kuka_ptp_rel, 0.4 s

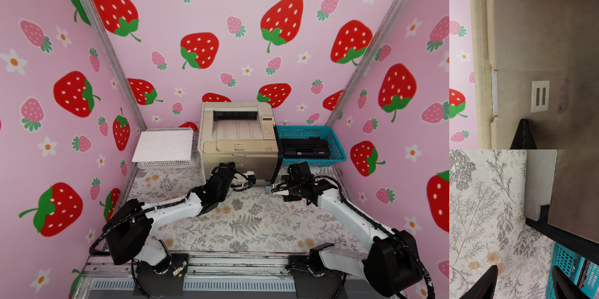R joints 20 71 46 -35 2 -77, 287 -208 124, 50 15 -85, 86 6 51, 62. L joints -50 85 48 17 -32 74, 342 29 223, 92 -29 -28, -29 -2 -96, 0. Camera -127 55 888, 64 1 -77, 1 -100 0

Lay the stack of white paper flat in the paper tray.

R: PTP_REL {A1 23.22, A2 7.89, A3 -3.20, A4 14.92, A5 18.38, A6 14.46}
R: GRIP(62.0)
L: PTP_REL {A1 1.79, A2 -13.56, A3 -18.79, A4 13.98, A5 0.49, A6 -33.02}
L: GRIP(40.0)
